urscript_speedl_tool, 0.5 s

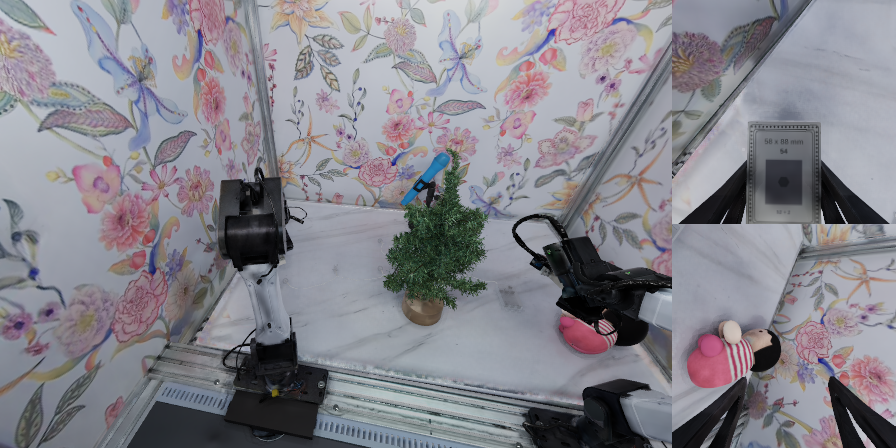R 575 479 406, 75 46 47, 38 -89 26, 82. L -204 586 635, -26 91 32, 85 6 52, 63. Camera 653, 0 59 80, 100 0 0

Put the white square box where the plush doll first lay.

speedl(in_tool([0.000, 0.000, 0.000, 0.00, 0.00, 0.00]), a=5) # right
rq_move(30) # right
speedl(in_tool([-0.076, -0.106, -0.011, -0.15, 0.00, 0.27]), a=5) # left
rq_move(194) # left
